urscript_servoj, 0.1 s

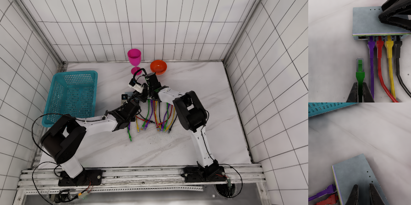R joints 29 133 90 -1 -31 -27, 460 53 38, 27 75 -60, 94 -35 0, 15. L joints -43 103 53 -10 -29 -37, 339 95 36, 63 5 -77, 4 -100 -4, 6. Camera -81 -39 915, 48 -2 -88, -3 -100 1
servoj([0.5121, 2.3293, 1.5734, -0.0143, -0.5450, -0.4732]) # right
rq_move(215) # right
servoj([-0.7576, 1.7967, 0.9172, -0.1765, -0.5019, -0.6493]) # left
rq_move(240) # left

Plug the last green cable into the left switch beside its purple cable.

servoj([0.5132, 2.3404, 1.5644, -0.0299, -0.5310, -0.4731]) # right
rq_move(212) # right
servoj([-0.7553, 1.7840, 0.9146, -0.1519, -0.5056, -0.6428]) # left
rq_move(255) # left
